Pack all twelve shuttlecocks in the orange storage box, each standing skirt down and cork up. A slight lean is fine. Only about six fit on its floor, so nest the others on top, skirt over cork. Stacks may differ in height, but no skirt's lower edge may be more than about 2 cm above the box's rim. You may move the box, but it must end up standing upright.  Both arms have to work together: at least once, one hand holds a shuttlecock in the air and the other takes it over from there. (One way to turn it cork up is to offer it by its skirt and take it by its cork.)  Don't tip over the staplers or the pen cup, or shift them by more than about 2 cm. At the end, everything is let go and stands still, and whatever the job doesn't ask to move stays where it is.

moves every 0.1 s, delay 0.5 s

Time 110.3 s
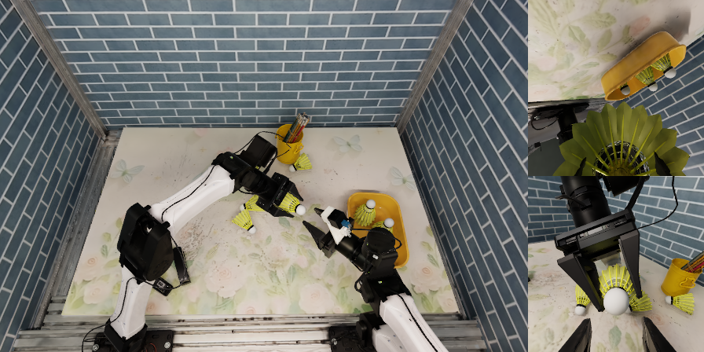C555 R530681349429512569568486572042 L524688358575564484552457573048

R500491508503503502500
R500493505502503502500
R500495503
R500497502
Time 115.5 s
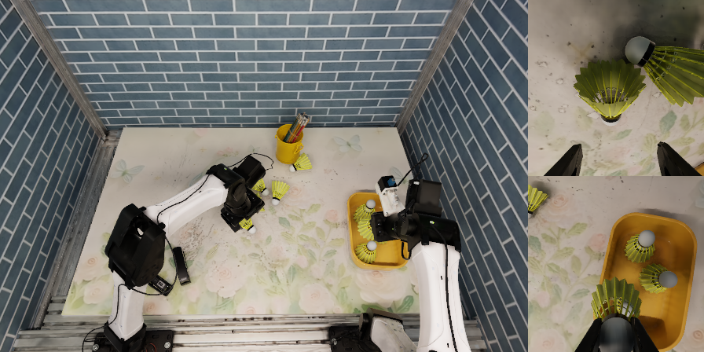C555 R576685346492586550599502514025 L490713362517598510573480566064

R504507487488505500500 L493505500504499509500
R501506487491503501500 L493505500503499507500
R499505486493501501500 L492504501502499506500
R498504488494500501500 L493503500501499505500
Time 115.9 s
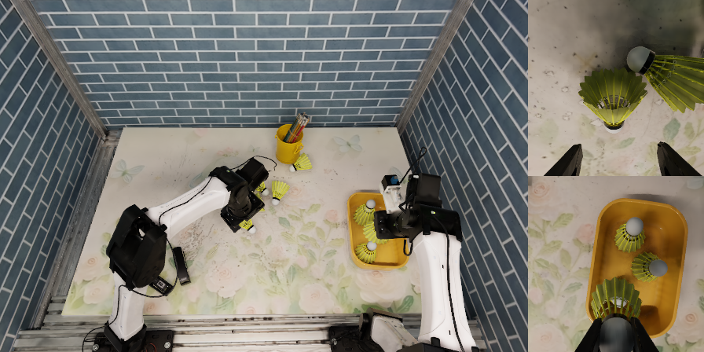C555 R579686345497591542600500508025 L489713363511598515574482565064

R498504489495500501500 L493503500501499504500
R498504490495500501500 L494503499501499504500
R498503491496500501500 L495503499500499504500
R498502494497500501500 L496502498
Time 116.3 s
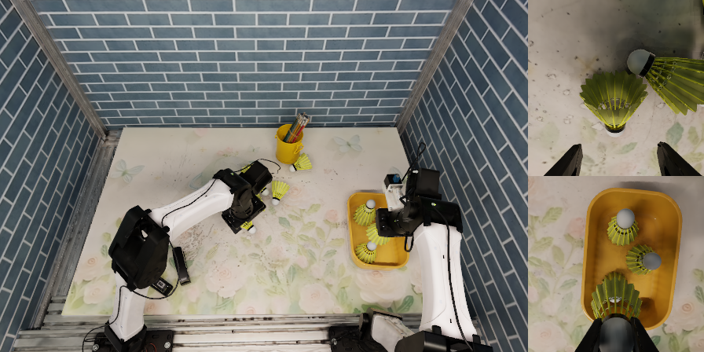C555 R580686344500593537600499503025 L489714363507598518575483564064

R499501497 L497501498
hold
hold
hold
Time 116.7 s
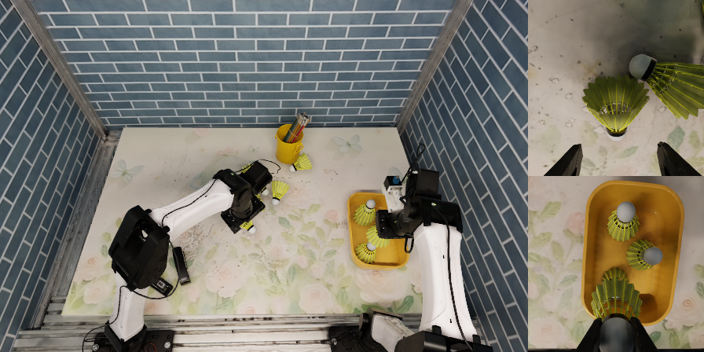C555 R580687343500594534600499503025 L488714363505598519575484565064

hold
hold
hold
L501499501
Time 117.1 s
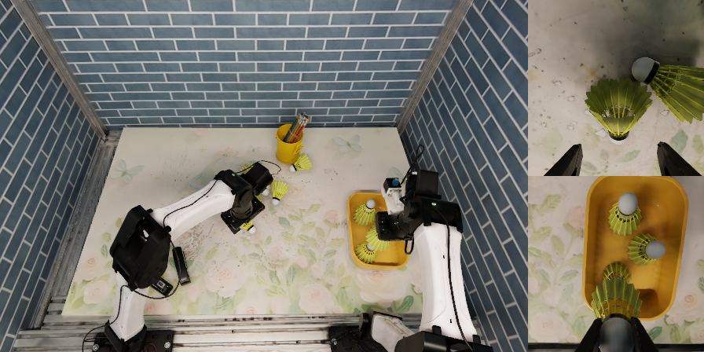C555 R580687341499595532600500503025 L487715363503598519575485565064

R501513503502500500500 L503511503
R501525505505500500500 L504522504
R501537504505500500500 L504532506
R500540504504500499500 L503537506
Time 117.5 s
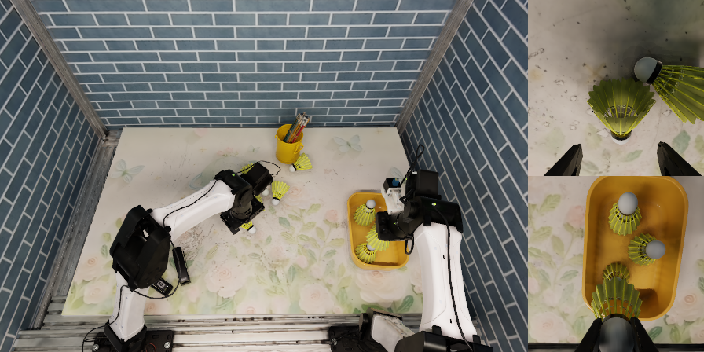C555 R580687341499595532600500503025 L487715363502598519575486565064

R501537507505499499500 L503531507
R501536509505499499500 L504522508502500497500
R501529508505499499500 L504512508502500497500
R500522508505500499500 L503506506502500497500
R500512507505500499500 L502505504
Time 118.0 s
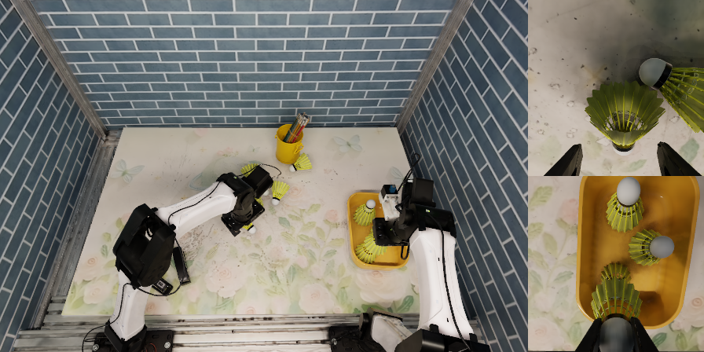C555 R580696341499595531600500502025 L487721363501598518575488565064

R500508505504499500500 L501505502
R500505503 L500504502500500499494
R499505501 L500504501500500499494
R498505499 L500504501500500499488
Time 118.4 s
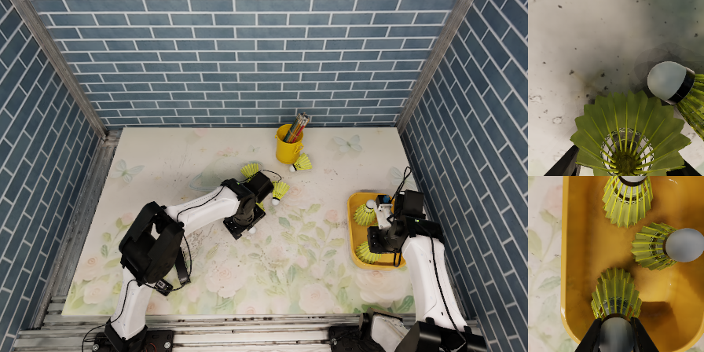C555 R580706341500595532600500502025 L488727364502598518575487565064

R498506499 L500503500499500499488
R498504499 L500502501499500499488
R498501500 L500501501499500500488
L499500501500500500488
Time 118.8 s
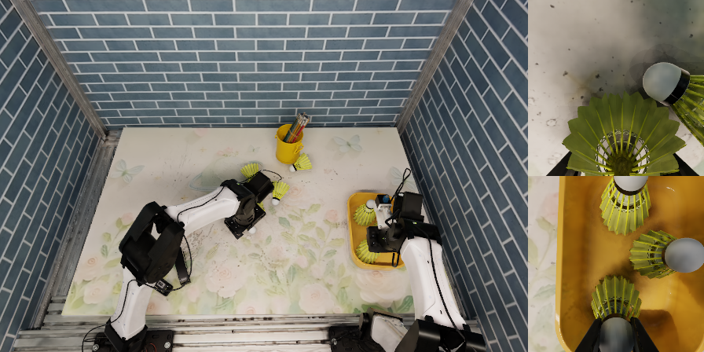C555 R581708343500594535600499502025 L488727364503598519575485565060

L500499501500501500488
L500500501500501500488
L500499501500500500494
L500499500500500500494
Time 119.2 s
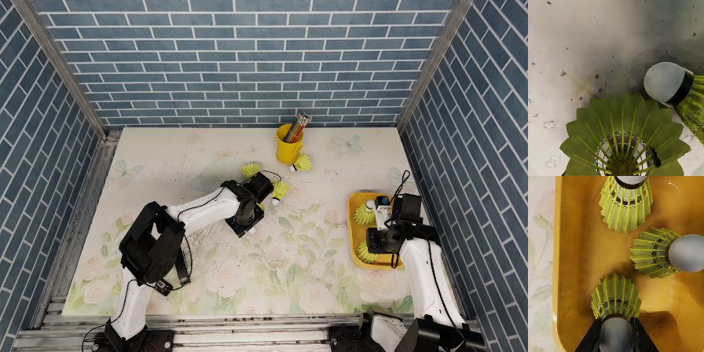C555 R581709342500594535600499502025 L488728364503598519575485565043

L500499500500500500494
L500499500500500500504
R500500499499501500519
R500500499499501500519
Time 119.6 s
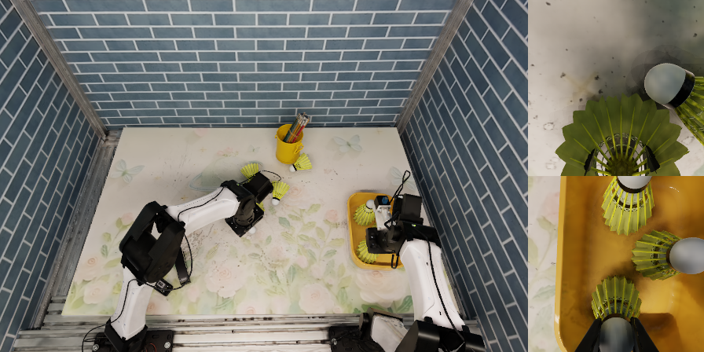C555 R580709343500593536600499503025 L488728364503598519575485565040

R500501499499500500512
hold
hold
hold
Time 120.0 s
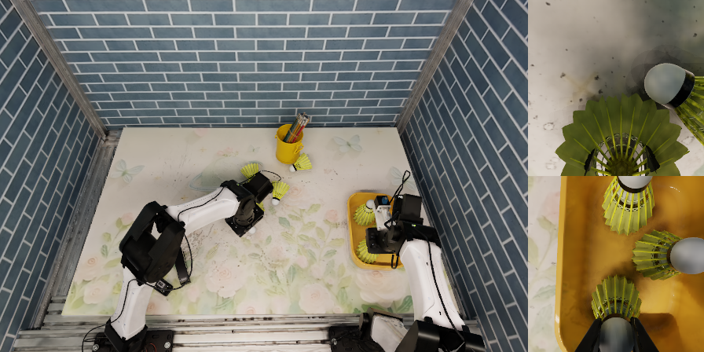C555 R580709343499593536600500503027 L488728364503598519575485565040

R498487499501499500500 L501488501
R497474499502498500500 L501476501499500499500
R486465498507492501500 L509462496495500494500
R475460498513487501500 L516453489491501490500
R465468494514482502500 L523457481488501487500
R459474493514480503500 L527463475485501486500
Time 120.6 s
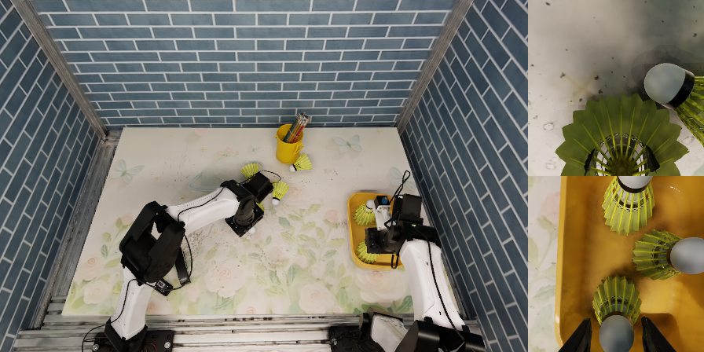C555 R580709342499593536600500503042 L488728364503598519575485565040

R458482493513480504500 L528472471483501486500
R458488491513480504500 L531478469483500486500
R459491492513480504500 L532485469482500486500
R461489495515481503500 L533489469481500486500
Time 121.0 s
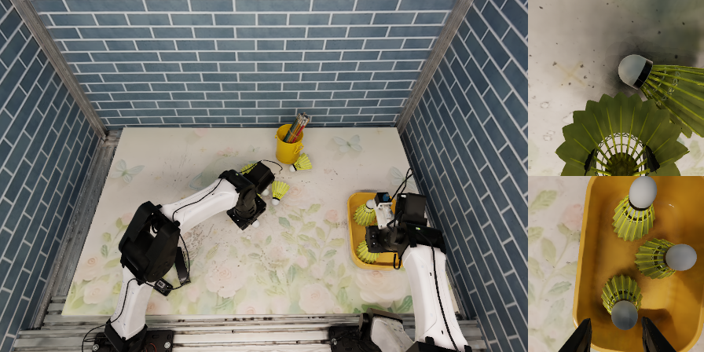C555 R577700342497590543600499509042 L492718365510598516574482565040

R462487499517481503500 L535488470481501485500
R463486500518481504500 L535486471482501484500
R464485501518482504500 L534485472483501484500
R465484501519482504500 L533484473483501484500
